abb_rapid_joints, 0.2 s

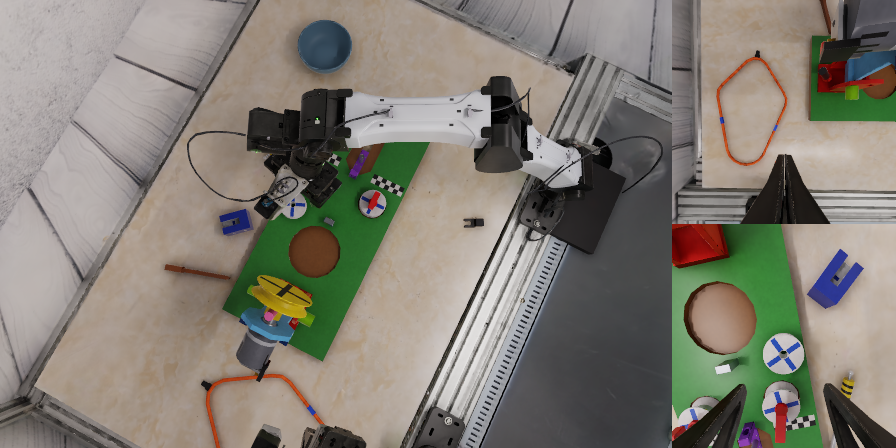R joints 25 141 133 -71 -15 -52, 457 -46 89, 7 32 -95, 98 -20 1, 79. L joints -2 63 62 -66 0 -3, 242 301 195, 41 0 -91, 2 -100 1, 0. Camera 318 72 845, 6 -12 -99, -89 -46 0
T_ROB_R: MoveAbsJ [25.2,140.8,133.4,-71.2,-14.8,-52.3], vmax, fine, tool0;
T_ROB_R: g_MoveTo 79.3;
T_ROB_L: MoveAbsJ [-1.9,62.6,62.2,-65.7,-0.4,-2.8], vmax, fine, tool0;
T_ROB_L: g_MoveTo 0.0;

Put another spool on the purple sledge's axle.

T_ROB_R: MoveAbsJ [25.2,139.5,131.2,-69.6,-15.7,-52.3], vmax, fine, tool0;
T_ROB_R: g_MoveTo 79.0;
